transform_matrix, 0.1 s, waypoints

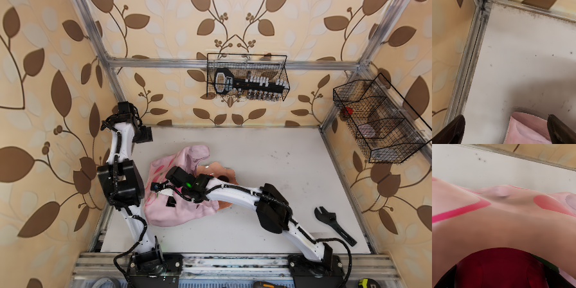R 258 276 96, 25 62 -74, 96 -5 28, 78. L 478 429 188, 44 11 -89, 25 -97 0, 86. Camera -140 83 917, 63 -1 -77, 0 -100 1
right matrix: -0.133 0.959 0.249 0.258 0.779 -0.054 0.625 0.276 0.613 0.277 -0.740 0.096; gripper: 0.078
left matrix: 0.865 0.248 0.436 0.478 0.222 -0.969 0.111 0.429 0.450 0.000 -0.893 0.188; gripper: 0.086

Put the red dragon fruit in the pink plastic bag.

right matrix: -0.123 0.956 0.266 0.260 0.798 -0.064 0.599 0.287 0.590 0.286 -0.755 0.067; gripper: 0.073
left matrix: 0.866 0.247 0.434 0.478 0.221 -0.969 0.109 0.429 0.447 0.001 -0.894 0.188
